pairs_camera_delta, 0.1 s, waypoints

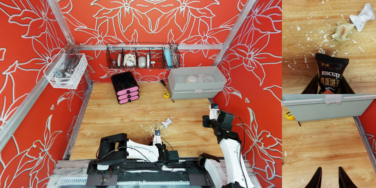R 436 156 794, 9 -17 98, 99 7 -7, 31. L 98 324 796, 2 -8 100, 100 4 -1, 33. Camera 874, -1 -64 -77

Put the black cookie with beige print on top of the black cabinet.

R: position x=+0 y=+1 z=+0 rotation rx=+0.1 ry=+0.0 rz=+0.0 grip=-1 | L: position x=+3 y=-4 z=-4 rotation rx=+0.1 ry=+1.7 rz=-1.2 grip=-1
